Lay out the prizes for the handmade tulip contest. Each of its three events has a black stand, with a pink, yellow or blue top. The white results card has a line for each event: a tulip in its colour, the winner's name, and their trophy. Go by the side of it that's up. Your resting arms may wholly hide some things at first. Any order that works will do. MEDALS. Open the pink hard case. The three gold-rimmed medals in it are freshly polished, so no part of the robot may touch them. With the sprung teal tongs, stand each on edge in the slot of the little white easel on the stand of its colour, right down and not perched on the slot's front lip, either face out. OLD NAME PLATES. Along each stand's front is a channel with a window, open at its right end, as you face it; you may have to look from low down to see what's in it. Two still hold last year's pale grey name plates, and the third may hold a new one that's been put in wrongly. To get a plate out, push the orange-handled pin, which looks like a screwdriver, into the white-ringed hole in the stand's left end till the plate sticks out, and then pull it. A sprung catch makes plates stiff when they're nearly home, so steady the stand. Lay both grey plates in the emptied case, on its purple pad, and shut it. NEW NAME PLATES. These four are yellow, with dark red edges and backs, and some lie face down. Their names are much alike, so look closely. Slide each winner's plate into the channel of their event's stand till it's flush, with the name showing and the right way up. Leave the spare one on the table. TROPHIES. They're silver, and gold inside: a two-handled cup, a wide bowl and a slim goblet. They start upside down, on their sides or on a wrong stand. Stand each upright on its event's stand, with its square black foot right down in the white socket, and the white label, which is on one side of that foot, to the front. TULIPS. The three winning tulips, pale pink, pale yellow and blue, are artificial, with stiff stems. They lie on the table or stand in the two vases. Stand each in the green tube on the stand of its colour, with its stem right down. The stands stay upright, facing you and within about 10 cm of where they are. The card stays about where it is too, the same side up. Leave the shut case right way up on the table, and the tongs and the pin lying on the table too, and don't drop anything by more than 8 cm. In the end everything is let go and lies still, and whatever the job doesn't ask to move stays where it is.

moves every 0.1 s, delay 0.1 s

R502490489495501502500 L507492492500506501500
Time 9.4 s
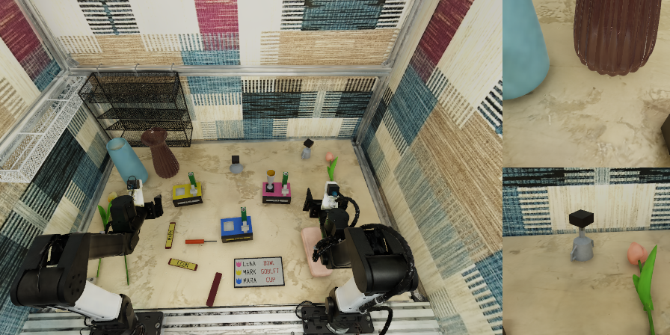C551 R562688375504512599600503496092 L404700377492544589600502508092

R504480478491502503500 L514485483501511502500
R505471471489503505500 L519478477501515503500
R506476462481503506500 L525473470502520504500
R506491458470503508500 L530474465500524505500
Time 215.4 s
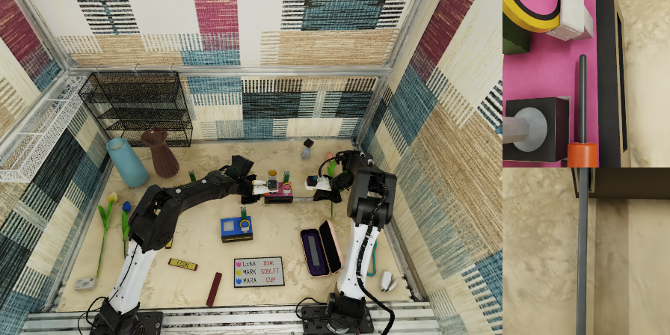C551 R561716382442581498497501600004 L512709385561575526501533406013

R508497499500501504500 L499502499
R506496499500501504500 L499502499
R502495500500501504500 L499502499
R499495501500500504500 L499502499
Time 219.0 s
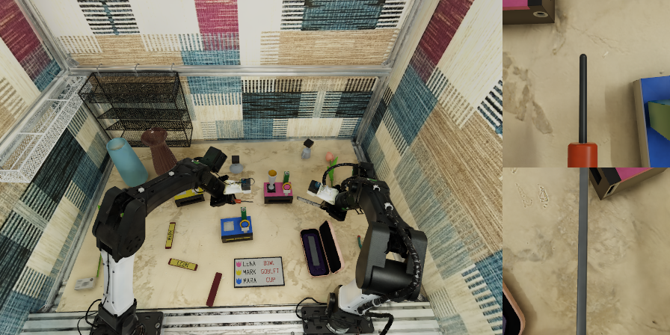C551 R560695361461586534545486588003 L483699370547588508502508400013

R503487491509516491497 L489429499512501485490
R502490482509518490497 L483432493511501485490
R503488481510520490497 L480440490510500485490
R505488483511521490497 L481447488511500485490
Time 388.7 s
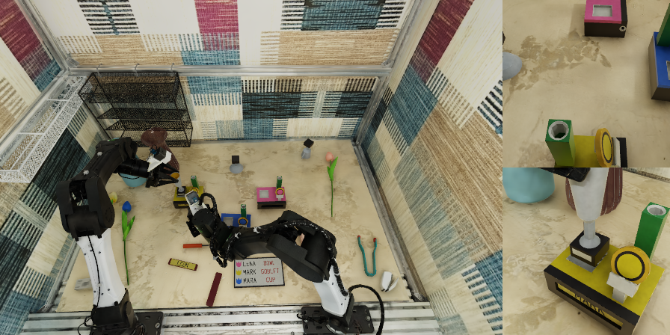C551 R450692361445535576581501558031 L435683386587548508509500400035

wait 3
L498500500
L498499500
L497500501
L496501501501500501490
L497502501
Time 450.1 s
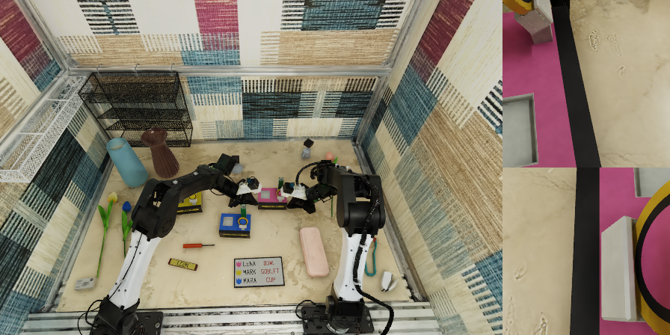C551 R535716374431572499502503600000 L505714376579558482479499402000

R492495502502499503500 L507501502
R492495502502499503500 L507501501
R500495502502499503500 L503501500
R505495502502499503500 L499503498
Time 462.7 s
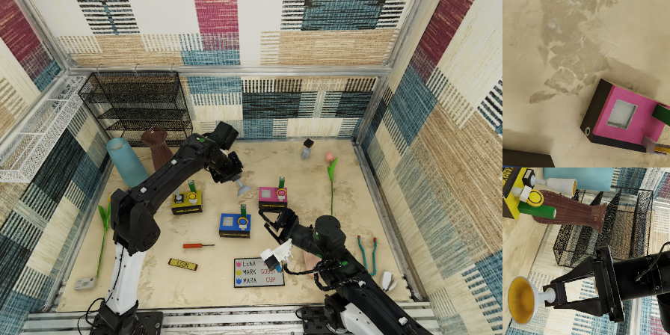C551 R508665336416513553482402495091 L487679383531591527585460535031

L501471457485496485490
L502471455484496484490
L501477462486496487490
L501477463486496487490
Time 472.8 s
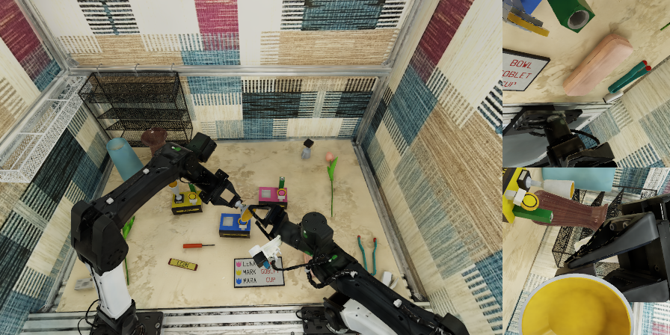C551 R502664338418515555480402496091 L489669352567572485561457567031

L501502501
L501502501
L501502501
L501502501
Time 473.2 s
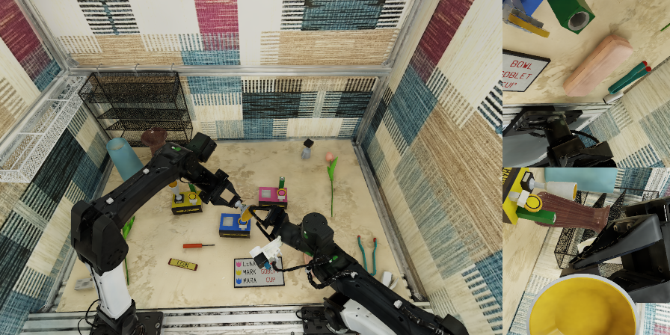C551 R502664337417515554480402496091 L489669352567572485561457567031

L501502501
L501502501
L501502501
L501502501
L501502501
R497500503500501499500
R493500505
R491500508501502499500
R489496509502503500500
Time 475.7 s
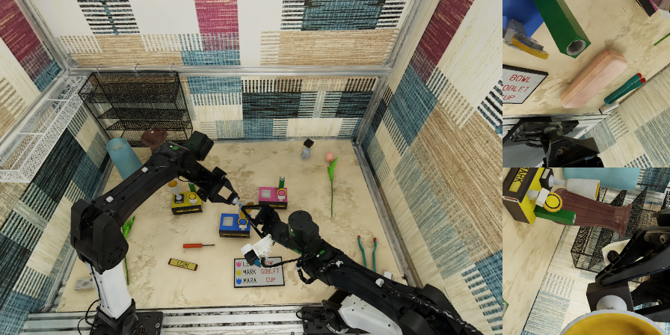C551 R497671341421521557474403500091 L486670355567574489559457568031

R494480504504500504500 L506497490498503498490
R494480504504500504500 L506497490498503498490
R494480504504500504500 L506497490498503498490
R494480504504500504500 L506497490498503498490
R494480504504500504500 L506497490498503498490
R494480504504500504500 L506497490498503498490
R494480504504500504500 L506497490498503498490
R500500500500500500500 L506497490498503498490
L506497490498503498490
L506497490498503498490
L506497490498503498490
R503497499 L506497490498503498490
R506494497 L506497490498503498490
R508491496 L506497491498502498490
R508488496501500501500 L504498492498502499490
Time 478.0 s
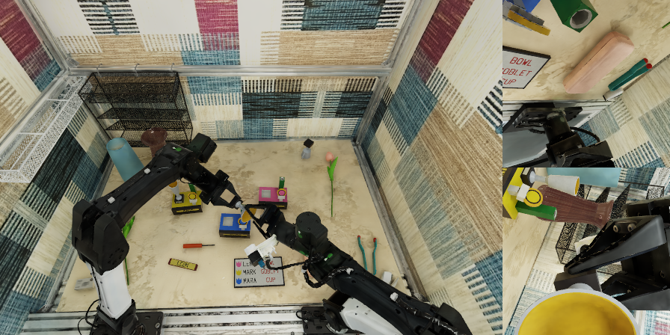C551 R499664339420516557478403497091 L489669352568572484561458567031

R499494502 L500499502
R497493503 L501498501
R495494504 L501498501
R494495505 L501498501
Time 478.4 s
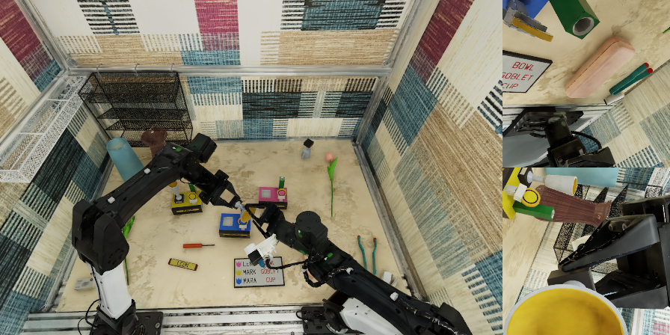C551 R499664339419516557478403496091 L488670352567573485561458567031

R493497505 L501498500
R494496506 L501498500
R494495505 L501498500
R493495505502501502500 L501498501
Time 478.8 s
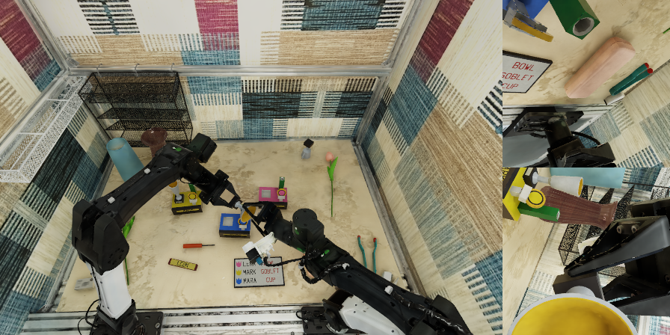C551 R498665341420518557476403498091 L488670352567573485561458567031

R493495504502501502500 L501498501
R493496505502501502500 L501498501
R496494505503502503500 L501498501
R497493504503502503500 L501498500
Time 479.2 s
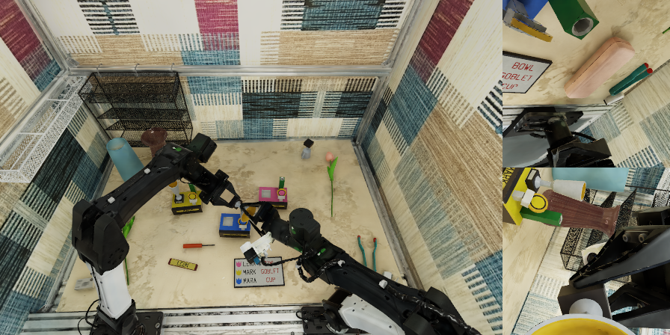C551 R496667342419519556476403498091 L489670352567573485561458567031

R498492502502501503500 L501498500
R499494502 L501498500
R499496501
R499496502
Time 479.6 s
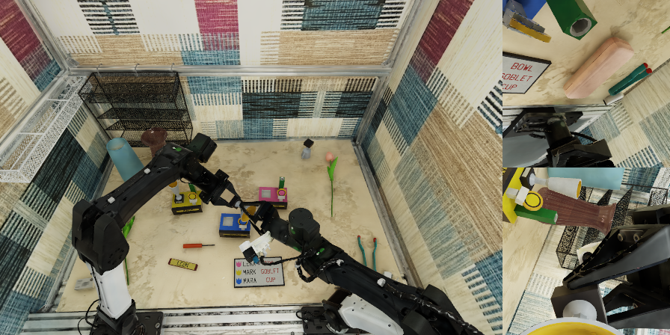C551 R496666342419517557477403497091 L489670352567573485561457567031

R499496502
R500497501
R500497501
R500497500
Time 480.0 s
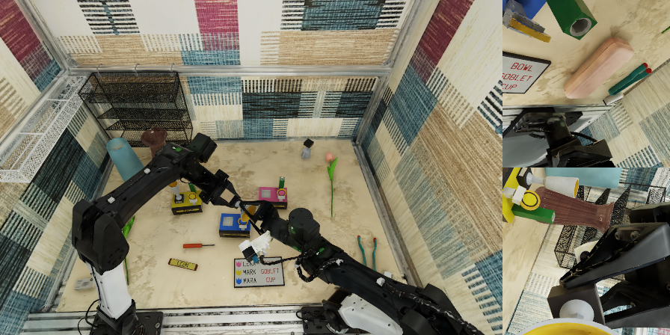C551 R496665342419516557478402497091 L489670352567573485561457567031

R500498500
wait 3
R500501500
R500502500
R500502500501500500460
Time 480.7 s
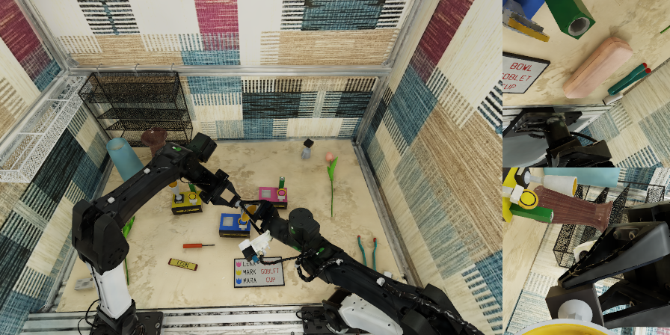C551 R495665342420516557479402497091 L489669352567572485561457567031

R500503500500500499460
R500504499500500499460
R500500499501499500460 L499503500
R499500498501499500460 L499503500
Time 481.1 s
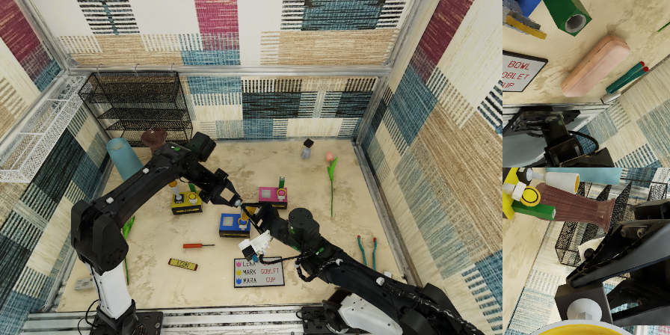C551 R496665343420516558478403497061 L489669353568572486560457567031

R499501499501499500460 L499503500
R500500499 L500503500
L500503500
L499503500
L499503500
L499503500
L500503500
L500503500
L500503500
L499502500
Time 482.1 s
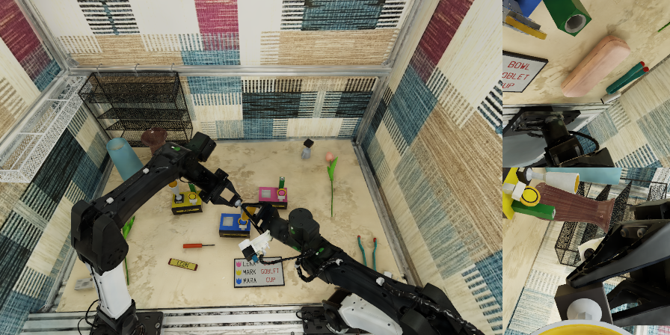C551 R496665343420516558478402497061 L489669353568572486560457567031

L500502500
L500502499
L500502499
L500502499
L499502500500500501521
L500502500500500501521
L499502500500500501519
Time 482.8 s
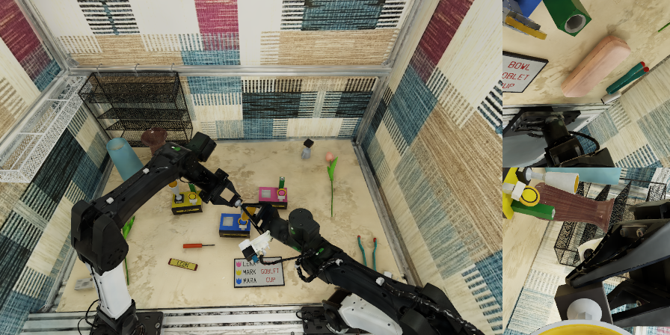C551 R496665342420515558478403495061 L489669353568572486560457567041

R501504501 L499502500
R502505502497502500490 L499502500
R502505502497502499490
R502505502497502499490 L493495501
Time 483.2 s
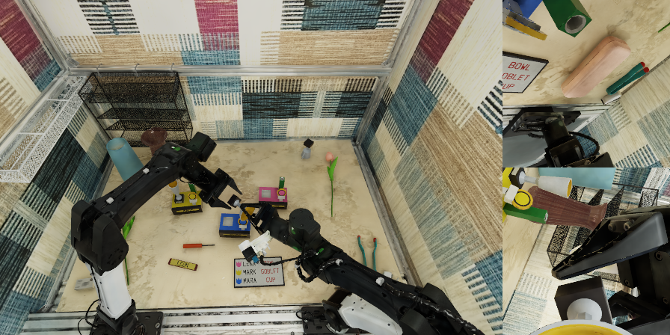C551 R495664342419514557479403493061 L489669353568572486560457567051

R502505502497502500490 L488489502
R502505502497502500490 L484482502
R501505501497502499490 L481476505
R503505505491504498490 L486482503
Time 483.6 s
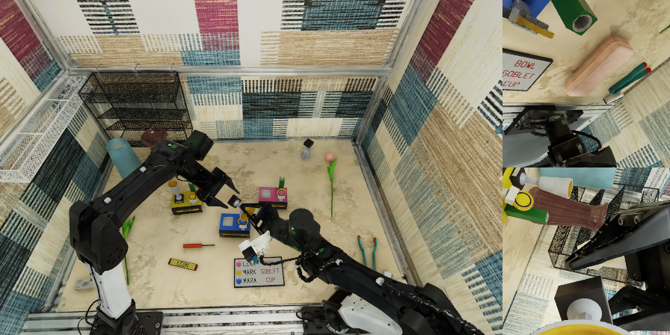C551 R495664342419514557479402495061 L486666353567573486561457567051

R504505508484506497490 L492490499
R505500513479508496490 L498496497
R505493516478510497490 L500497498
R507496519476511497490 L501498492507500501528
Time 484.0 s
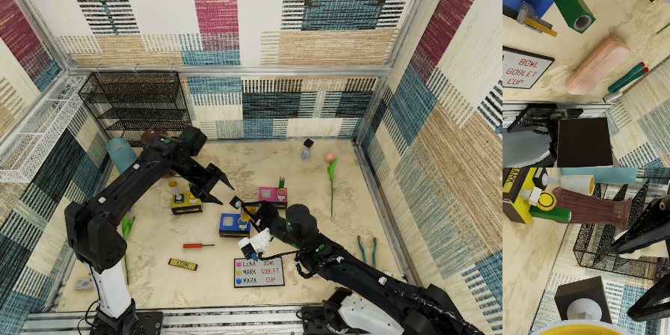C551 R496665345423526558477403512061 L483664353566574486561458567051

R509504520473511495490 L501500486514499503528
R511508521472511494490 L499501481521497506514
R511506521472511495490 L500494481527496506500
R511504521473512496490 L500492489531494505500
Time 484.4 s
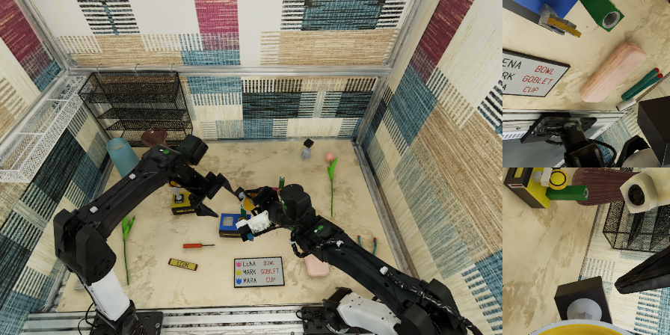C551 R498664352431541559476409535061 L482667346562578491564456562078

R511504520473512496490 L499495495531492505500
R512505520474512496490 L498498498531490506500
R513505521474512496490 L499497499531490506500
R513507521474513496490 L498495498531490505500
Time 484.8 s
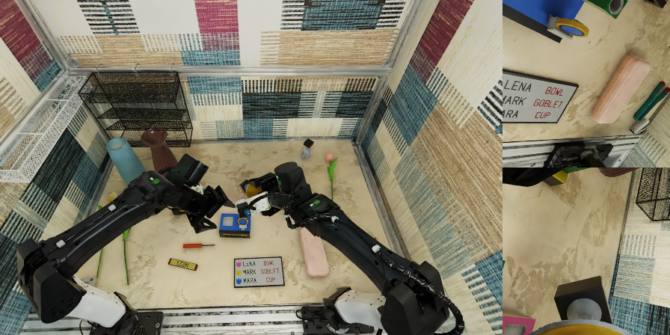C551 R502664360440557556480421559061 L481668338556582513568446550078

R513508520474513496490 L498493499531489504500
R513510519474513497490 L497492499531489504500
R514511518474514496490 L496492499531488504500
R514514517474515496490 L496491499531488503500
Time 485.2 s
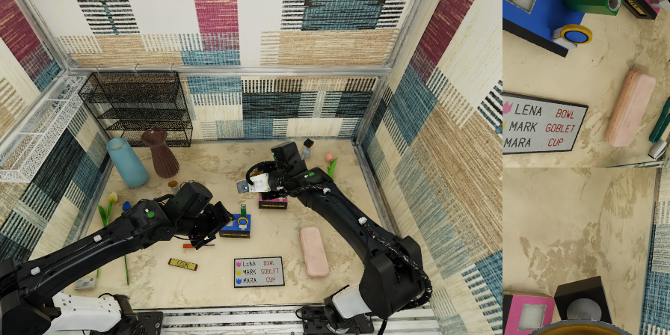C551 R505665370450571550488437577061 L481670330549580534572440536078

R513516516474515496490 L495491498531488503500
R514520514474515496490 L494490498531487502500
R514522513475516495490 L493489497531487502500
R514526511475516495490 L492488497531487501500
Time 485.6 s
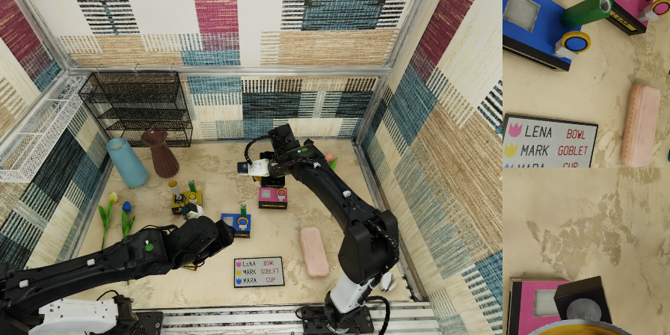C551 R509669379461584539502459591061 L481672323542571557577439519078

R513528510475517494490 L491487496532486501500
R513533508475517494490 L490486496532486500500
R512536506475518494490 L490486494531486500500
R511538501477517494490 L489487494531486500500
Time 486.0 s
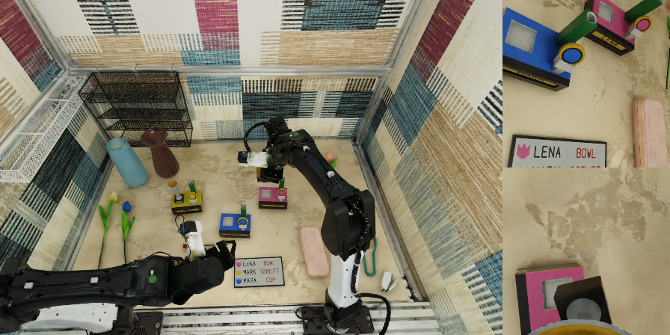C551 R511678386470592526516478596061 L480672317536555575581441505078

R510535499479515494490 L489489493530487501500
R508524495484510496490 L489490498523489499500
R507519496488508497490 L490488504516490497500
R506516495490507497490 L491487507511492495500
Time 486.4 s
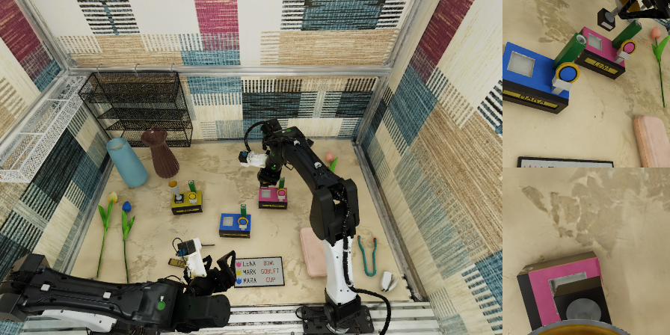C551 R513687387477596516527491596061 L480672313531541586583445496078

R505515496491506498490 L493490506508493495500
R504516497492504498490 L495493505506495496500
R504515496493502498490 L495495504505496497500
R503514496495501499490 L496496503504497498500
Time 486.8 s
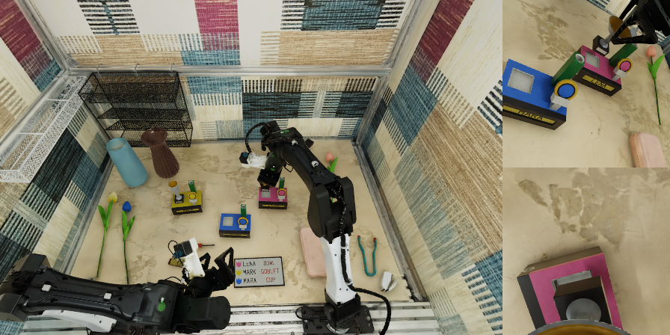C551 R513690387479597512532495595061 L479670314528535589582443497078

R503514496496500499490 L497497502502498498500
R503516496496500499490 L498498501
R503516496496500499490
R503512497496500499490
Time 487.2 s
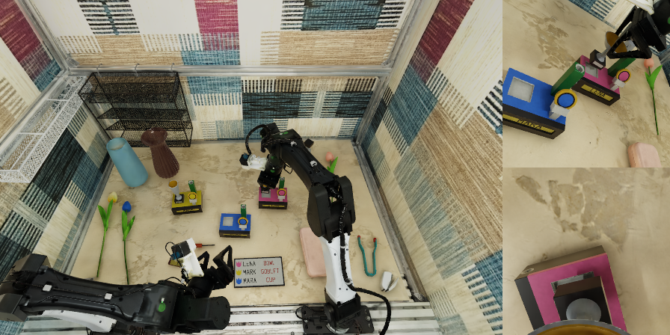C551 R513693387479597511533496594061 L478669315527532591581441497078

R503510498496500500490
R502509497496500500490
R502509497496500500490
R502509496496499499490
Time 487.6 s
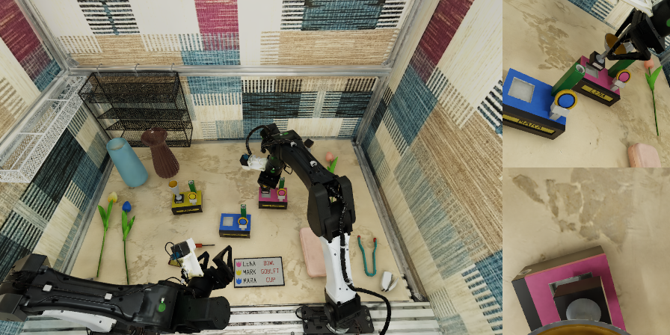C551 R514693387479597512534496594061 L478669315527532591581441497078

R502509496496499499490
R502508496496499499490
R502505496497499500490
R501502496
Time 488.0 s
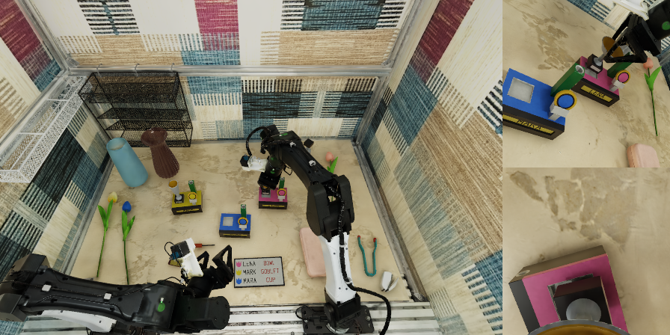C551 R514695387480598510534497594061 L478669315527532591581441497078

R500499497
R499499497
R498499497
R499499498
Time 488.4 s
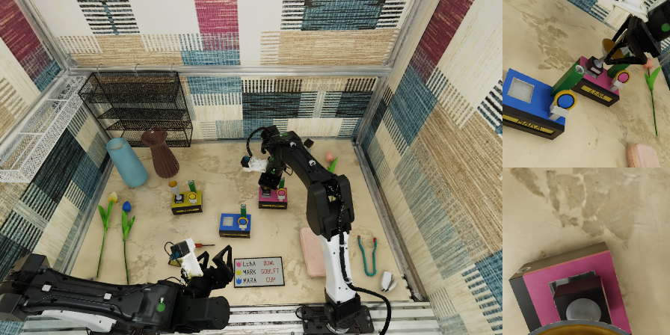C551 R514696386480598509534498594061 L478669315527532591581441497078

R499499498
hold
hold
R499497501
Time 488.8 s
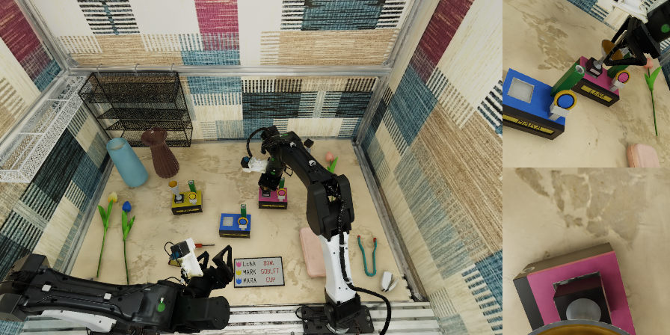C551 R514696386480598508533499594061 L478669315527532591581441497078

R499497501
R499497501
R500499501
R500500501500500500490
R500502500
R500503500
R500505500499500499490
R499505501
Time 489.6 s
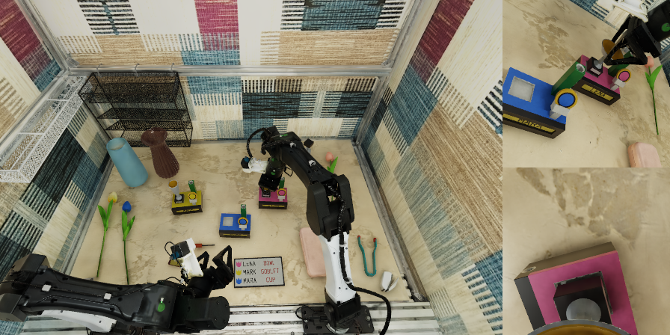C551 R514697385480598507533500594061 L478669315527533591581441497078

R499504501
R499504502
R500504502
R500504502
R500504502
R499504502
R499504502
R500503502
hold
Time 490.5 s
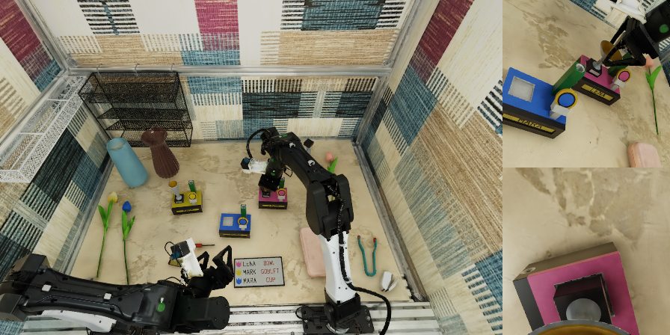C551 R514698385480598506533501594061 L478669315527533591581441497078

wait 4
R500498501
R500497501
R501497501500500500520
R501498500500500500520
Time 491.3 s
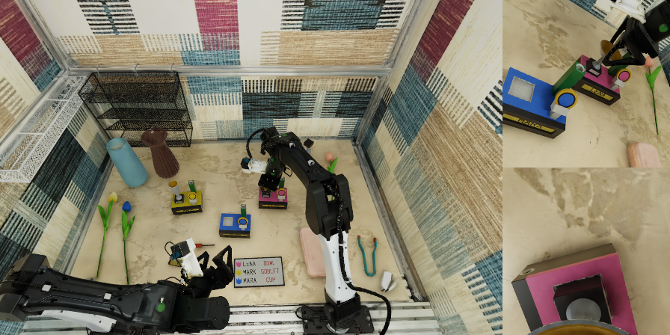C551 R514697386480598506533501594061 L478669315527533591581441497078

R501499500500500500519
R500501498
R501501498
R501501498
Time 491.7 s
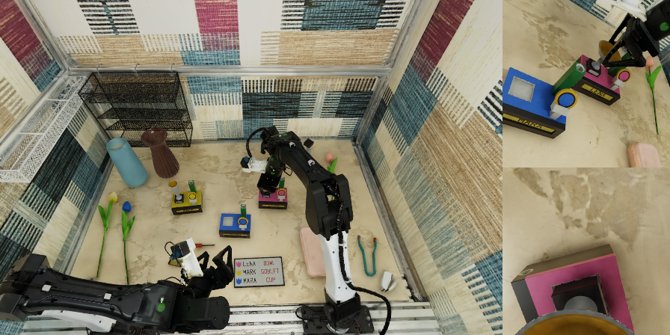C551 R514697386480598507533500594080 L478669315527533591581441497078

R501501498
R503488497
R505475496
R508457499501501503500
R512447501503502506500
R520448508506504512500
R526450512508505518500
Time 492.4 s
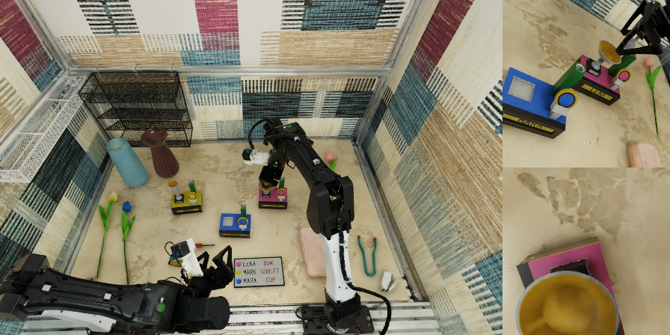C551 R516687388478597510535499594080 L478669315527533591581441497078

R528457519511505520470
R527462524513505522470
R518472523513502519484
R516483525513501518500
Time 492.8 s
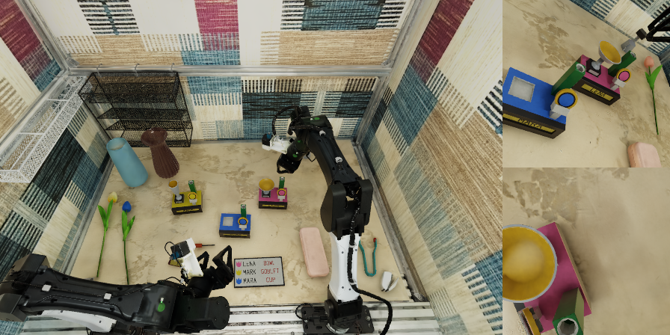C551 R529678394465592519544498590051 L478669315527533591581441497078

R516489528513501518500
R519490531514501519500
R513487525513500515500
R513492526513500514500
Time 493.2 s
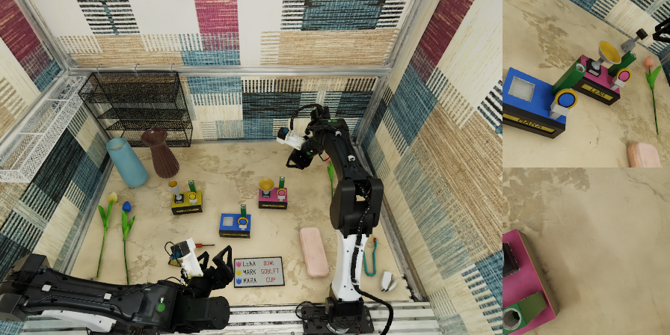C551 R537679402454584528550498587051 L478669315527533591581441497078

R513500526512500514500
R518506530512500515500
R516506526510500513500
R518510528510501513500
